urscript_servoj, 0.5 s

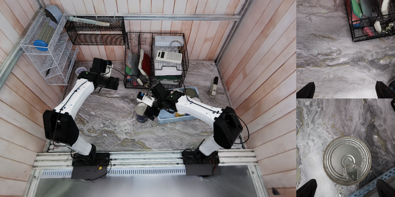R joints 45 87 63 -35 -12 -18, 243 -12 137, 22 51 -83, 92 -40 -1, 86. L joints -14 89 79 -47 0 0, 388 205 197, 54 -13 -83, -24 -97 0, 86. Camera -189 0 948, 53 -2 -85, -2 -100 1
servoj([0.7887, 1.5119, 1.1051, -0.6030, -0.2013, -0.3214]) # right
rq_move(3) # right
servoj([-0.2471, 1.5524, 1.3843, -0.8135, 0.0041, -0.0074]) # left
rq_move(1) # left

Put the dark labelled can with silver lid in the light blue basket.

servoj([0.8150, 1.5965, 1.1137, -0.5053, -0.1813, -0.2969]) # right
rq_move(0) # right
rq_move(0) # left
